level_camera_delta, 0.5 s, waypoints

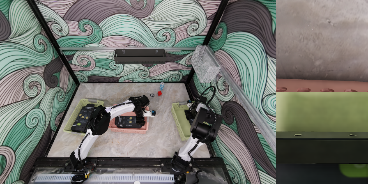R 429 856 468, 14 96 26, 98 -17 12, 71. L 35 854 443, 28 96 -1, -2 -1 -100, 85. Camera 883, 0 76 65, 100 1 0

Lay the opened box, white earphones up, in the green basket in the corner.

R500501500501500500496 L501502500499499499499
